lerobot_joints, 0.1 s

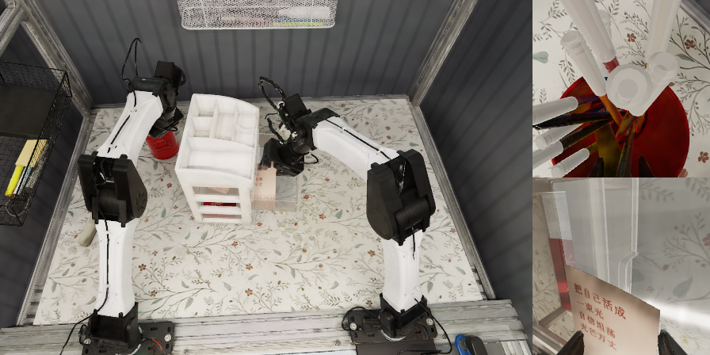R joints 25 119 97 -49 -23 37, 396 -42 103, 9 48 -87, -10 -87 -49, 49. L joints -11 139 135 -68 -23 -52, 541 271 124, 35 34 -88, 70 -71 0, 25. Camera -94 -2 851, 53 -3 -85, -5 -100 0
{"right_j1.pos": 25.1, "right_j2.pos": 118.9, "right_j3.pos": 97.1, "right_j4.pos": -49.3, "right_j5.pos": -22.7, "right_j6.pos": 36.5, "right_grip.pos": 50, "left_j1.pos": -10.7, "left_j2.pos": 138.7, "left_j3.pos": 134.8, "left_j4.pos": -68.0, "left_j5.pos": -22.8, "left_j6.pos": -51.8, "left_grip.pos": 26}

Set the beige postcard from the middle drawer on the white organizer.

{"right_j1.pos": 24.4, "right_j2.pos": 117.1, "right_j3.pos": 97.7, "right_j4.pos": -48.8, "right_j5.pos": -26.5, "right_j6.pos": 37.1, "right_grip.pos": 36, "left_j1.pos": -10.7, "left_j2.pos": 138.4, "left_j3.pos": 134.5, "left_j4.pos": -68.3, "left_j5.pos": -22.5, "left_j6.pos": -51.7, "left_grip.pos": 25}
